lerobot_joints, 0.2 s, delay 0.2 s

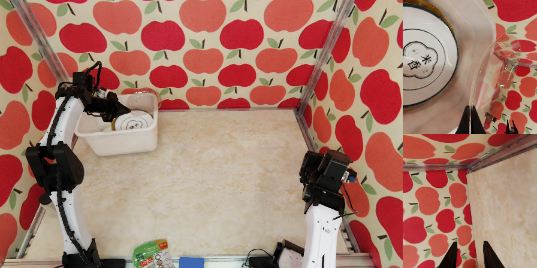R joints -28 48 39 -19 -12 84, 288 -413 220, 86 -22 -46, -45 11 -89, 32. L joints 6 126 127 -62 42 -36, 526 242 223, 43 -63 -64, 30 -57 76, 3. Camera -140 -54 858, 64 0 -76, -1 -100 -1
{"right_j1.pos": -27.7, "right_j2.pos": 47.8, "right_j3.pos": 39.0, "right_j4.pos": -19.2, "right_j5.pos": -12.1, "right_j6.pos": 83.9, "right_grip.pos": 34, "left_j1.pos": 5.8, "left_j2.pos": 125.5, "left_j3.pos": 127.4, "left_j4.pos": -61.8, "left_j5.pos": 42.4, "left_j6.pos": -36.5, "left_grip.pos": 3}

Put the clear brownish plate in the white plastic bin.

{"right_j1.pos": -27.7, "right_j2.pos": 47.8, "right_j3.pos": 39.0, "right_j4.pos": -19.2, "right_j5.pos": -12.1, "right_j6.pos": 83.9, "right_grip.pos": 35, "left_j1.pos": 13.5, "left_j2.pos": 131.4, "left_j3.pos": 136.5, "left_j4.pos": -73.3, "left_j5.pos": 48.3, "left_j6.pos": -24.4, "left_grip.pos": 0}
